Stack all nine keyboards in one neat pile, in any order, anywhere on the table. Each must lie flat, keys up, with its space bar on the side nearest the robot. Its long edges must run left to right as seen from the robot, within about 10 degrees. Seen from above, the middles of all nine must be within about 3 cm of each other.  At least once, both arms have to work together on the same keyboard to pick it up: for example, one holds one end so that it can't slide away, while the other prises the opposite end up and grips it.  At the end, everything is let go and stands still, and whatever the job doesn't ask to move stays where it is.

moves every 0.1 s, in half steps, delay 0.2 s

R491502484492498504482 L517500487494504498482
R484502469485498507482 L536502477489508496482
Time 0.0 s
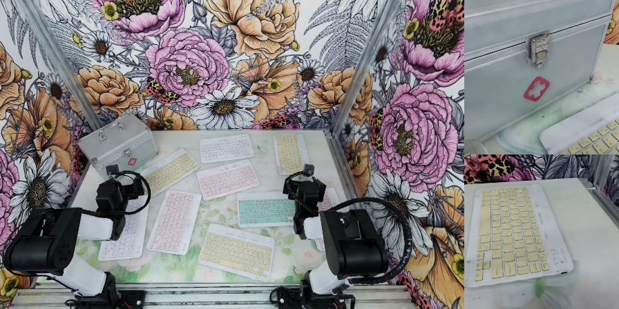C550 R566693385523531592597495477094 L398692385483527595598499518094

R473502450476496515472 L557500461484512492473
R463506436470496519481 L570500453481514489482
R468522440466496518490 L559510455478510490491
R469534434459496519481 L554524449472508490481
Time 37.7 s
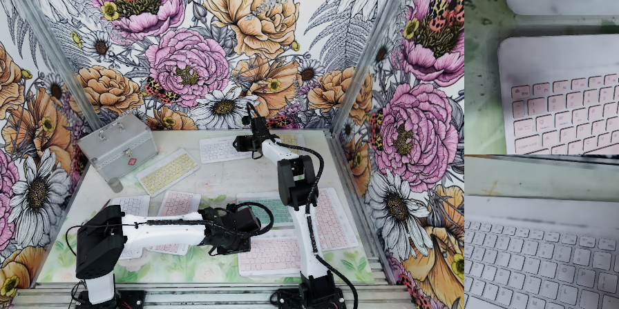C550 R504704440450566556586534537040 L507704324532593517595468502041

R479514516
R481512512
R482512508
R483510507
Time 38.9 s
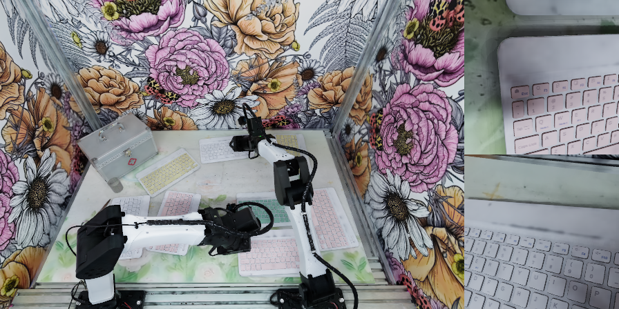C550 R500706442449565556586534539040 L507704324532593517595468502041

R504500499
R504500499
R504500499
hold
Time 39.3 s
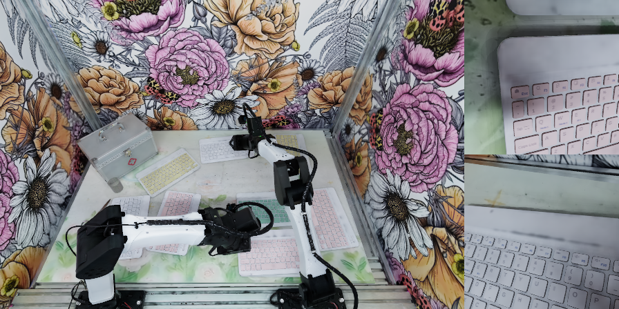C550 R500705443448564557586534539040 L507704324532593517595468502041

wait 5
R498528499502500501500
R496556501
R498574495498502499500
R503580492494502498500
R505578485489502496500
R507570481484502496500
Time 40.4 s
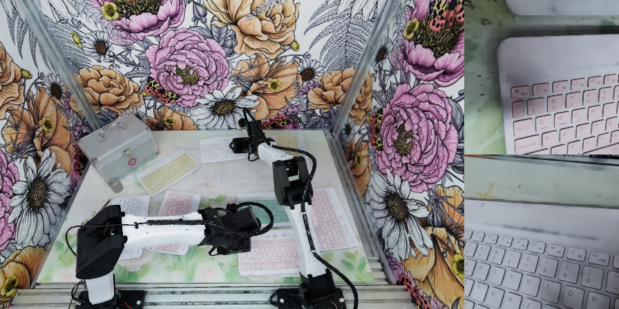C550 R500713442449564557586534538040 L507704324532593517595468502041

R513572469479502494500
R519576458474504491500
R529582436464504487500
R537588414455504484500
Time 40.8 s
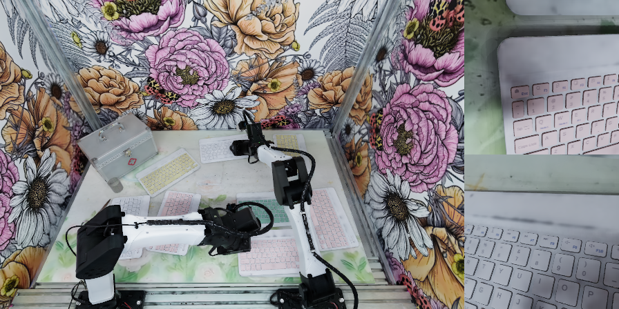C550 R500713442449564558586534539040 L507704324532593517595468502041

R546586395445502480500
R552584378438502478500
R554582373435502479500
R548582390443502482500
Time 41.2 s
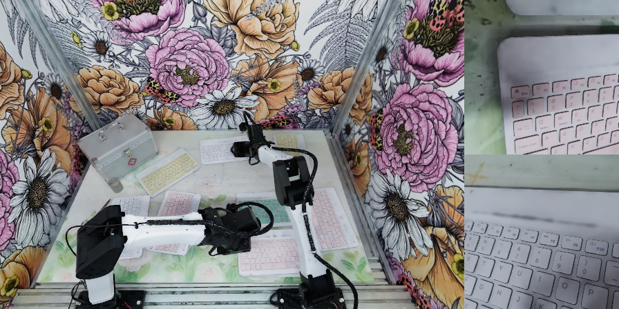C550 R502713437451568554587534536040 L507704324532593517595468502041

R551578389445502480500
R552576385445504480500
R557574372442504479500
R558572368441506481500
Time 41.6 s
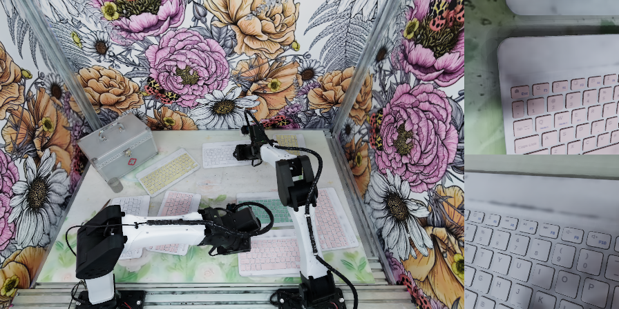C550 R505714430453575547588534533040 L507704324532593517595468502041

R559570364441506481500
R550570384448504484500
R549568382445504482500
R548566377443504482500
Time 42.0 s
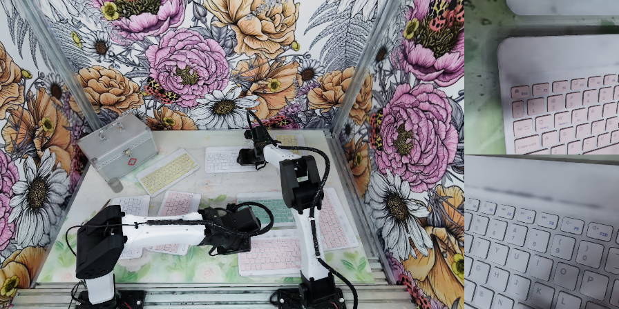C550 R510714421457581540590535528039 L507704324532593517595468502041

R552564368441506481500
R548564379445504482500
R547562381447506483500
R544560382448506484500
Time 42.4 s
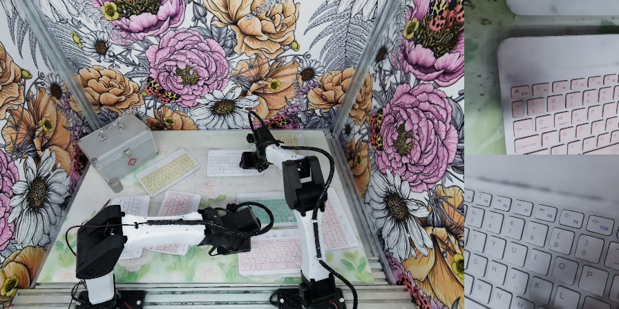C550 R512714414459585533591534524039 L507704324532593517595468502041

R547558375447508483500
R546558376448508486500
R544556382450508486500
R539552397456506486500
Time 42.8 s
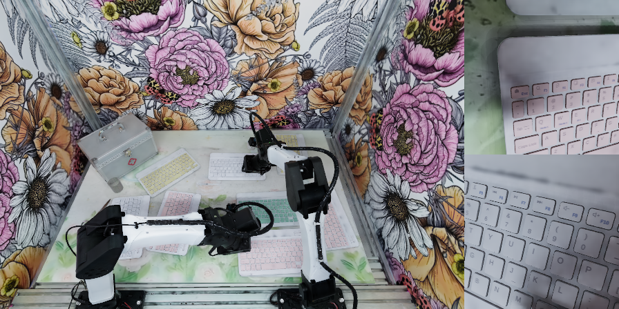C550 R514714409461588529592534521039 L507704324532593517595468502041

R533550408458506487500
R524534439471504492500
R517518464483504494500
R515496469486502497500
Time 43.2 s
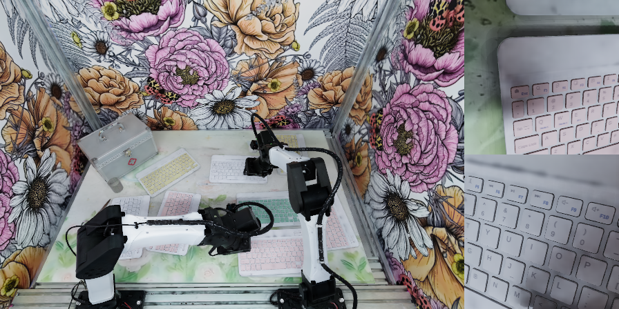C550 R516714406462588527592534519039 L507704324532593517595468502041

R513472475490502499500
R514450473488502498500
R513426477491502497500
R508428488
R507438492
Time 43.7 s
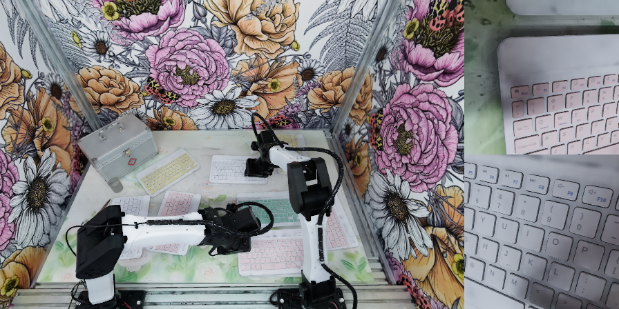C550 R517713403463591522593533517039 L507704324532593517595468502041

R506460489
R507476487
R505478491
R505476493
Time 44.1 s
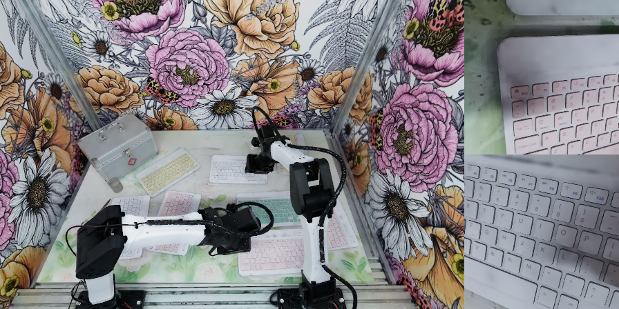C550 R517708403464591522593533517039 L507704324532593517595468502041

R503476497
R504478501
R503486503
R501496503
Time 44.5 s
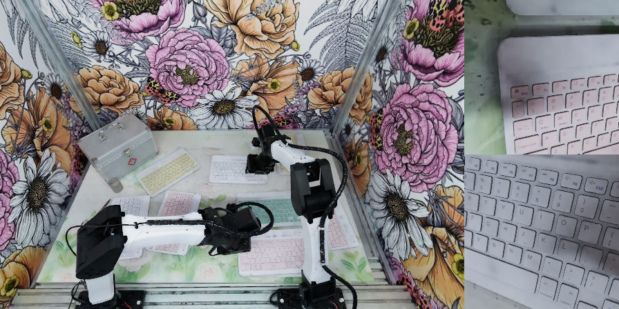C550 R517705402464591522593533517039 L507704324532593517595467502041

hold
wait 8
R505502504500502500500 L488498528504500499500
R511502506 L479494554509498499500
R516500510500504500500 L469492580511498498500
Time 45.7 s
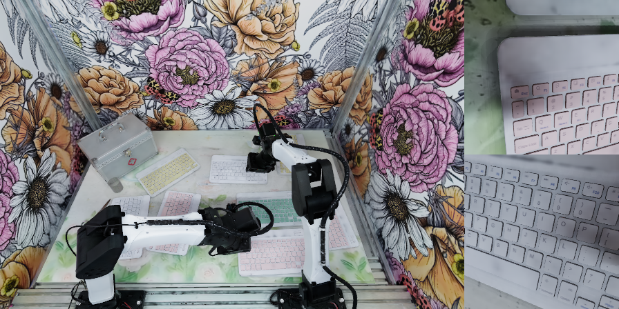C550 R518704402464590522593533516039 L507704325532593517595467502041

R519500511500506500500 L464492589515498499500
R521504512500506500500 L463498586515500501500
R520506509 L462502582516502504500
R520508509498506499500 L462504582516502504500
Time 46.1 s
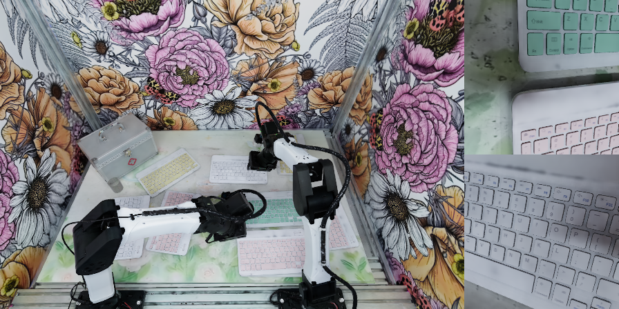C550 R520703404464590524593533515039 L503702338534591523593464505041

R520508509 L461506584516502504500
R521512507498506499500 L463506586516502502500
R521514507496506499500 L463508586516502504500
R521516507496506499500 L465512585516502504500
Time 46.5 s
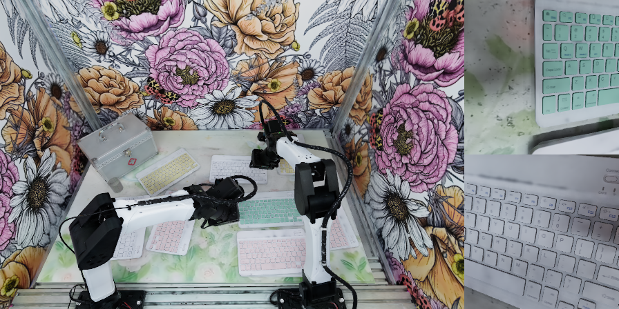C550 R522702406464590526593533513039 L497700352534589530593463504041

R520516509496506499500 L467514586516502504500
R520520509496506501500 L471518587514502503500
R522522510496506501500 L472522590514502503500
R521526507494506500500 L476524591514502503500
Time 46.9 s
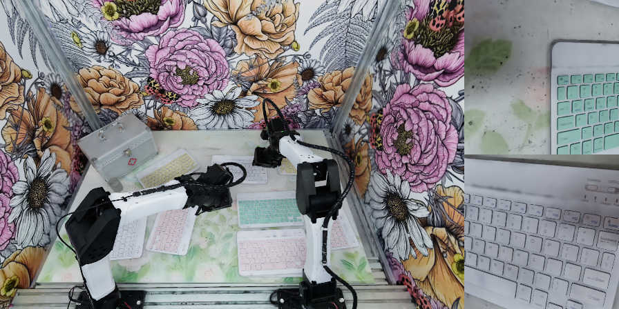C550 R525701408465589529594533512039 L491698365534586538592462503041

R520528509494506500500 L478522590514502503500
R518530509494506500500 L480520591513502500500
R519532507494506500500 L480522591513504500500
R521532507494506500500 L478524592513504500500
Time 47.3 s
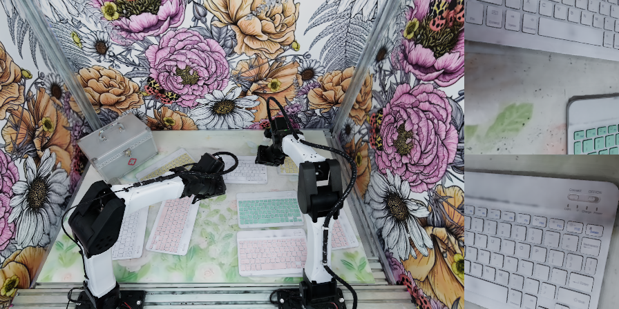C550 R528700410466589530594533509039 L486699379533583544592462503041

R520530509494506500500 L478528590513504500500
R519530511496506501500 L479528588513504500500
R520530509496506501500 L481530589513504500500
R520532509496506501500 L480530591513504498500
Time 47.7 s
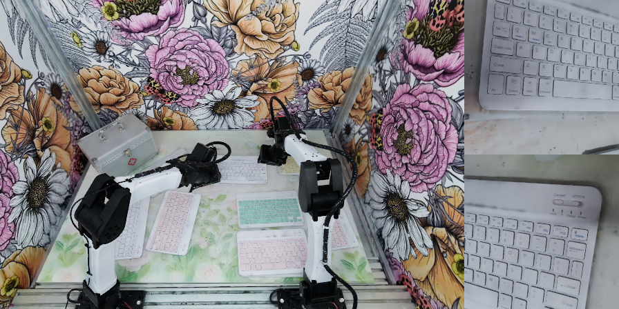C550 R531701411466589531594533507039 L480700393532580551592461503041

R519534511496506501500 L480532591513502498500
R519536513496506501500 L478536590513502498500
R517534512 L481536582513504498500
R511530510 L489534562509504499500
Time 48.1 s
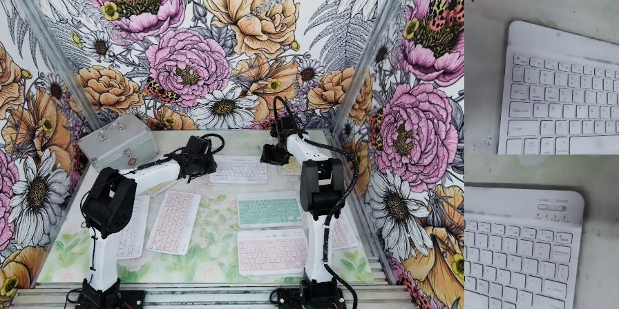C550 R534702412467589531594533504039 L476701407532576557592460502041

R506544508 L500546536506506500500
R500556506 L510554519504506501500
R499566504 L514562509502506501500
R499568497 L511564504
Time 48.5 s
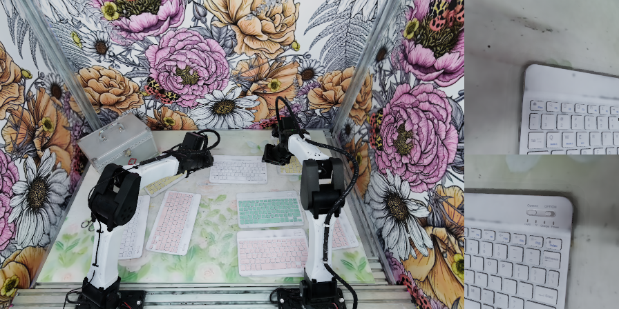C550 R535703414467589533594533504039 L473704414532573560592460501041

R498568493494502500500 L508564501
R496564492494502500500 L505564498497504501500
R496560492494500500500 L504568495495504502500
R498558493494500500500 L503570492495504502500
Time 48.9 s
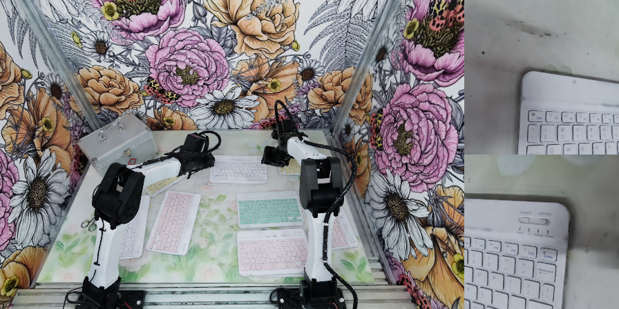C550 R535708414467588533594534503039 L474706416532572562591459500041

R499560491492500499500 L505568493495504502500
R498562489492500499500 L503568491495504502500
R498556489492500499500 L505562493495504502500
R500550487492500499500 L503556491495504502500
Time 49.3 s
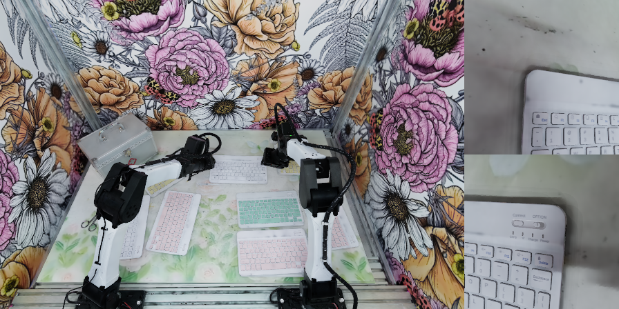C550 R535710415467588534594534503039 L474709416532572562591459500041

R500544489492500499500 L503552491495504502500
R500542489492500499500 L503550491495504502500
R498544487492500499500 L503550491492504504500
R498542487492500499500 L502550488492504504500
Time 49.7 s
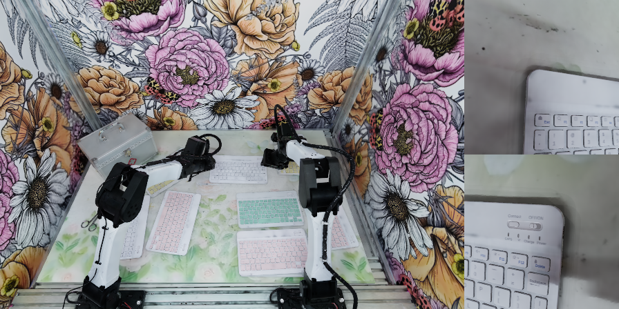C550 R535711415467588534594534503039 L474710417533571562591459500041

R498538487492500499500 L502546488492504504500
R499524491 L501528492
R499508497 L503508497
R499506497 L501508496
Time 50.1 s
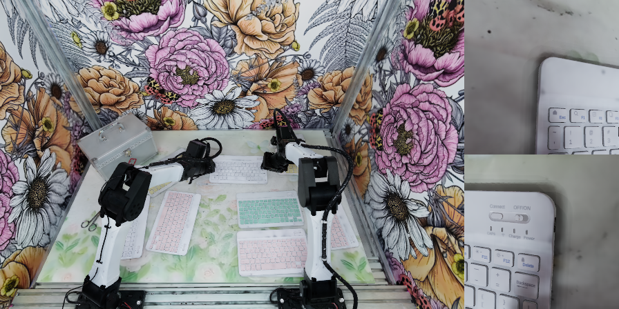C550 R535716414468589531594533502039 L474715416532573560592460500041

R499506497 L499508496
R499504497 L499508496
R498504495 L499508496
R499504496 L499508496
R499504496 L499508496
R499504496 L499508496
R499504496 L499508496
R499504496 L499508496
R499504496 L499508496
R495504496 L503504497
R491502497 L508502496
R488502498 L510502497
R485502499 L513502498
R484502498 L513502498
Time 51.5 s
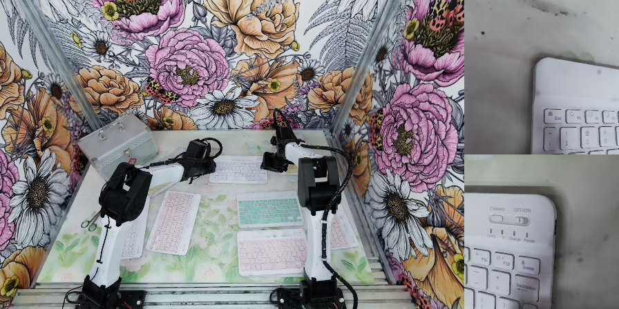C550 R534716414468589532594533502039 L475715416533573560592460499041

R484502498 L513502500
R487502500 L506502500
R492502499
R494502498
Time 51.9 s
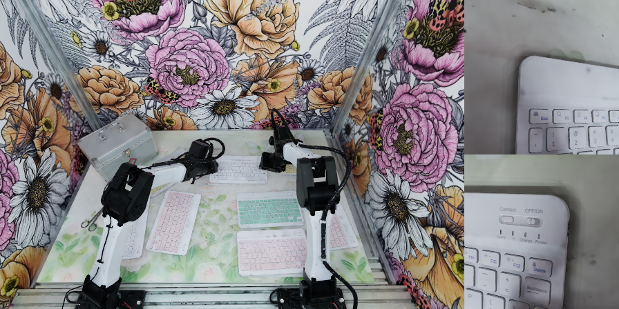C550 R532716414468589532594533503039 L478715416533572560592460497041

R496502499
R496502499 L497502497
R496502499
R496502499
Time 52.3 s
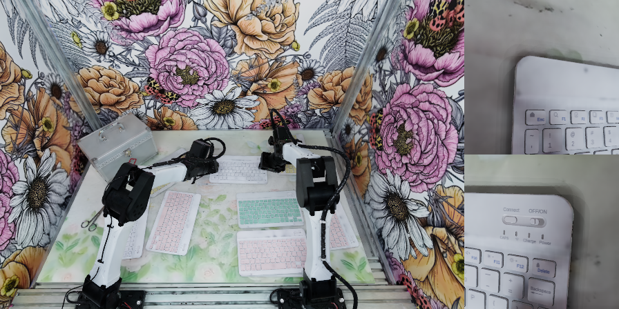C550 R532716414468589532594533502039 L478715416533573560592460498041

R496502499
hold
hold
hold
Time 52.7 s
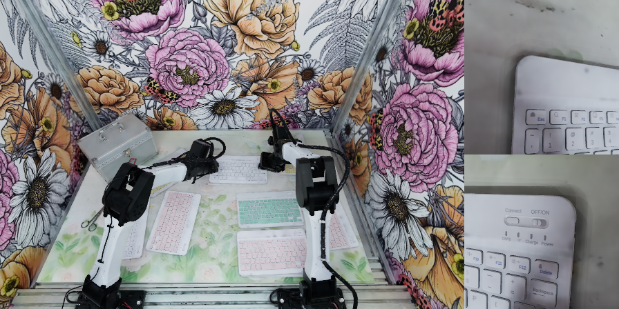C550 R532716414468589532594533502039 L478715416533573560591460499041

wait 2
R496502499 L503502499
R492502499 L507502498
R490504499 L511502500
R488504498 L513504500
R488504498499500502500 L515502501501502496500
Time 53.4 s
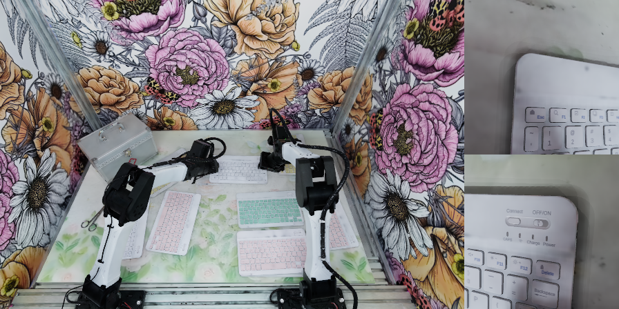C550 R531716414468589531594533502039 L478715415532574559592460499041

R484504496501498504500 L516502502504504495500
R478502496500496506500 L521498501503506492500
R473500497502494507500 L528496499503508491500
R469492497503492510500 L533484501506510489500
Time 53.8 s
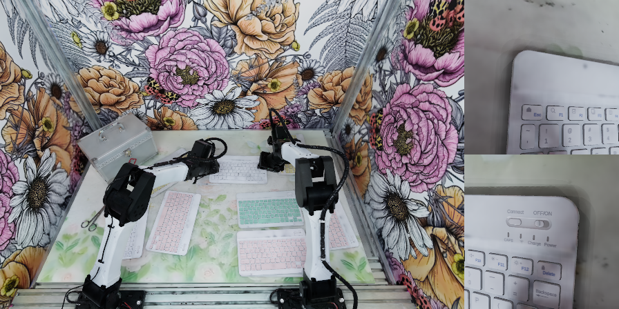C550 R531716414468589532594533501039 L478715415532574559592461500041

R466482501505492510500 L537470503509510486500
R459466502506490513500 L545454504510512484500
R452452504507488515500 L554438504513514481500
R447428500507486517500 L559410502511516481500
R441402498506484519500 L563384497512516479500
R446390485512484519500 L573368479515516476500
R450398493518484521500 L576368485520516473500
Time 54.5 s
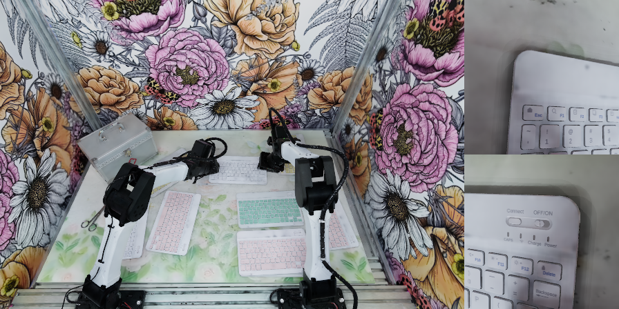C550 R531715412468591527594533500039 L478716414530577557593463501041

R453408496519486519500 L577370493525516471500
R451408506522486521500 L575368510530514468500
R450408514524486521500 L574368520533514467500
R450408514524486521500 L573366522533514467500
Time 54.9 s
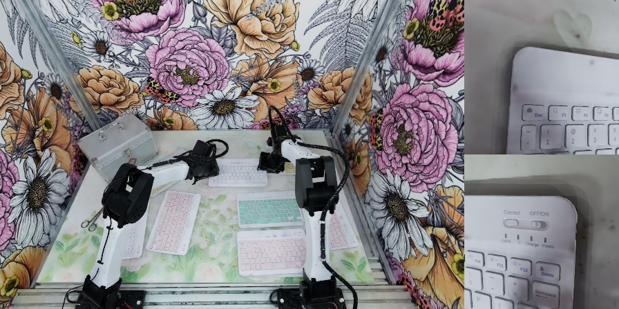C550 R531714409469592524595533499039 L478716410529581552593465503041

R450408514524486521500 L573368522533514467500
R450414514524486521500 L572372524532514469500
R458416493522486521500 L582366504533514467500
R469428463518484521500 L590374475532512469500
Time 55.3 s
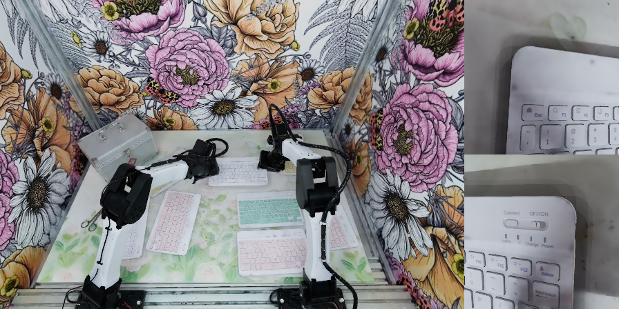C550 R531709410468591528594533501039 L478712410529579553593463503041

R469436463516486521500 L589382477530512468500
R473434456516484521500 L591378471533510467500
R472436465518486521500 L586378484534508465500
R475444446515484522500 L587382470534508465500
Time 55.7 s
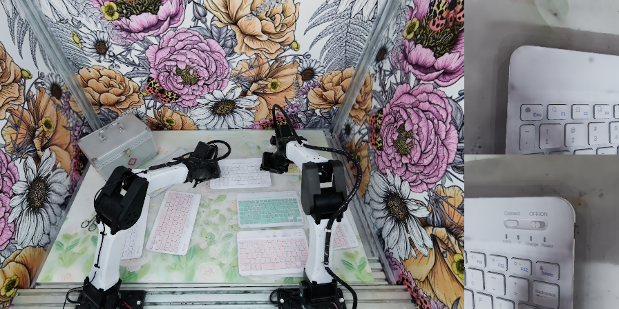C550 R533705404468590529595533501039 L481709402529580553593464503041

R472446466515486522500 L584382492534508463500
R474448459513486522500 L584382485534508463500
R478450456513486524500 L585382484535506462500
R483456434511486523500 L589384466535506462500
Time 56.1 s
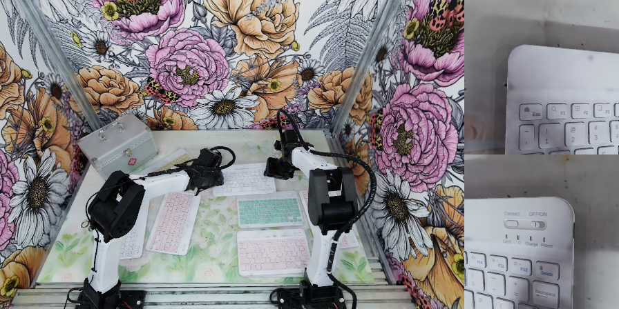C550 R536703395469590529595532503039 L484708393528580553593465504041

R490458428511486523500 L593384461533504461500
R490460426513486524500 L589386464534502459500
R480462455513486524500 L579388492534502459500
R480468455510486525500 L579394492534500459500
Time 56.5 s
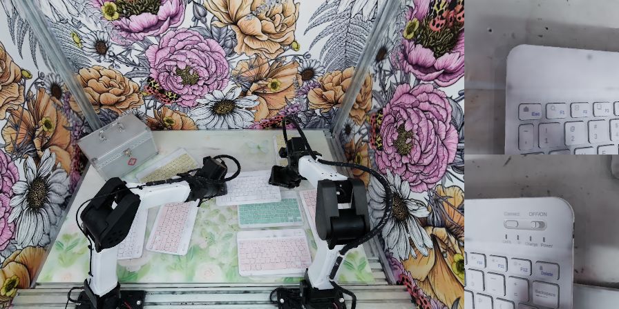C550 R541702382469591529595531503039 L488706379528580552594465503041

R483472447510486525500 L581396489532498458500
R491478425508486524500 L585400471530500458500
R485474441506488524500 L580398490530500458500
R482476445506486524500 L577398493530498458500
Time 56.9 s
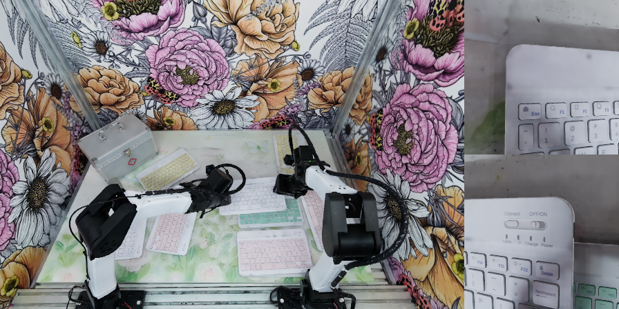C550 R544702372468590529595532504039 L492706369528580553594465503041

R484482439506488524500 L576402489530496458500
R490490416502488524500 L582408472528496457500
R486486433503488522500 L579406488529496455500
R486486433503488522500 L577404492527494454500
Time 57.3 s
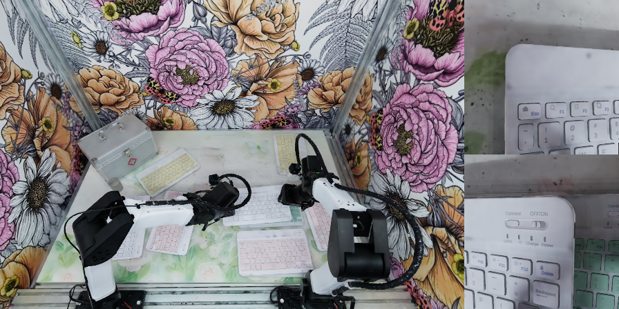C550 R547703362467590530594532505039 L495707359528580553594466502041

R486490427500488523500 L577406487525492454500
R493496408498490525500 L582410474525492454500
R486494425498488523500 L576408489523494455500
R483494422498488525500 L574412488522492457500
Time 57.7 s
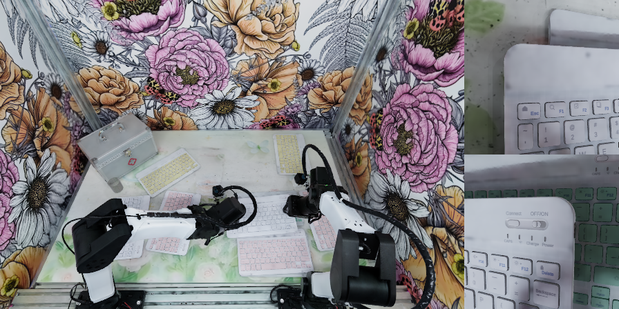C550 R551703353467589530594533507039 L499707349528579554594465502041

R483496417498488525500 L574412484520492456500
R484498415496490524500 L575414480520492456500
R483498405493490525500 L576418472517492457500
R483498400493490525500 L575420468517490457500
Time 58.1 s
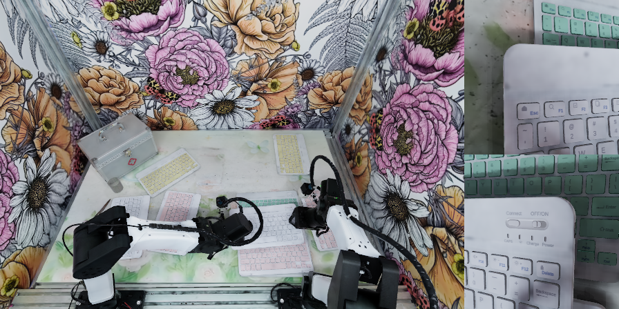C550 R554704343467589531594532508039 L502708339529578555593465501041

R476496419492492527500 L571418487517490457500
R475496421493492525500 L569420491517490459500
R475496423494494528500 L570420493515488459500
R480498420495500526500 L576418489515490459500
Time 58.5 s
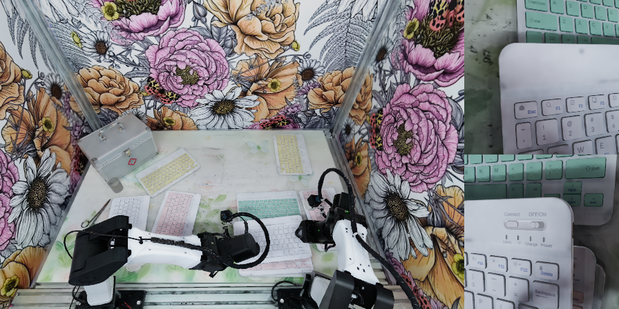C550 R557704334466589531594533509039 L506708328531578554593464500041

R483496430496502522500 L581418489515490459500
R478512450495502520500 L570448512515490463500
R471528462493502521500 L557478531516488467500
R465528468490502522500 L550482544515488469500
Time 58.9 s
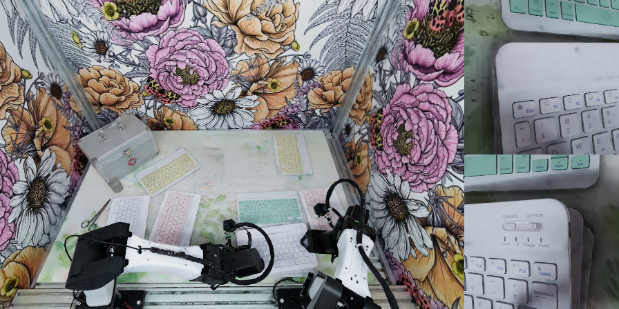C550 R561705327467588533594533507039 L509706319534577554592461498041

R476522477491502518500 L541484546518488474500
R488514487496504511500 L531478549519488477500
R490514488497504509500 L529476549518488479500
R490514486497504509500 L524480547518488481500
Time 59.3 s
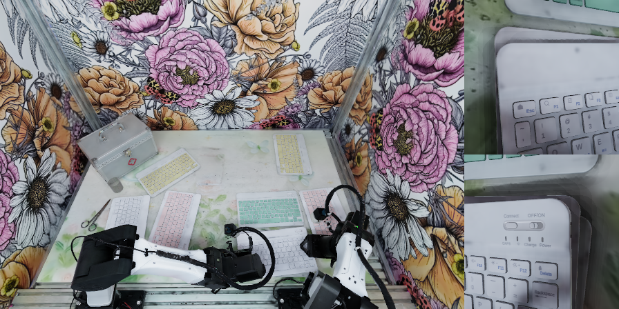C550 R561709326466588533594533507039 L509711319532578554593462499041

R492512487495504507500 L519484547516488485500
R495510485495504507500 L515486546515488486500
R498510487496504505500 L509490546516488491500
R500510487495504502500 L503494546515488493500
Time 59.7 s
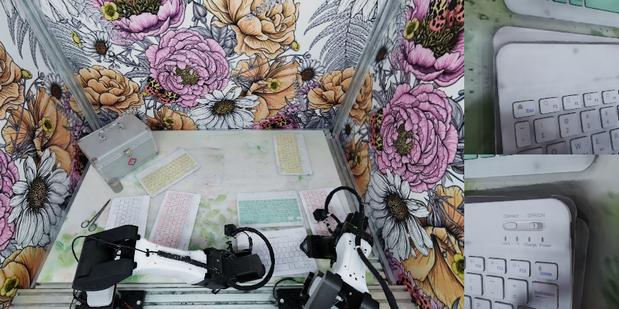C550 R561710326466588533594533508039 L509711320533578554592462499041

R500508487495504502500 L500496547515488495500
R507504487496504501500 L494494547517488495500
R513502488496506501500 L490492545517488495500
R517500489496504501500 L486490546516488497500
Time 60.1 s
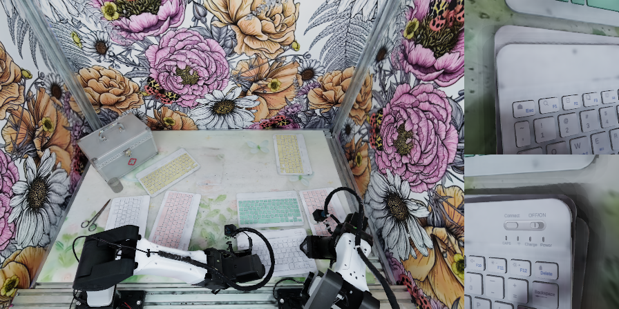C550 R561711326466588532594534508039 L509712320533578554593462499041

R520498490 L481486546516488497500
R519496494 L481484546515488499500
R518494498 L483484543515488499500
R513492498 L487480542516488497500
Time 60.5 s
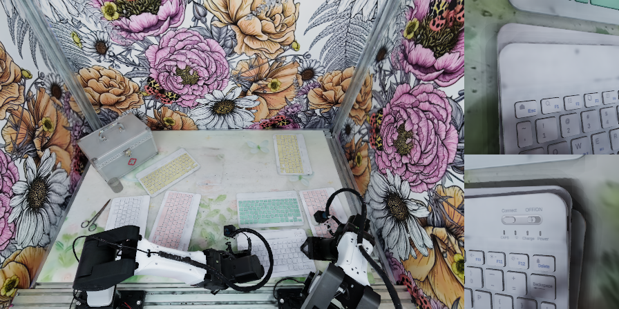C550 R562712325464588530593536506039 L508713319533577554592462499041

R514494497499504496500 L486480544516488497500
R514494497499504496500 L486480544516488497500
R514494497499504496500 L486478544516488497500
R511494498 L490478539514490497500
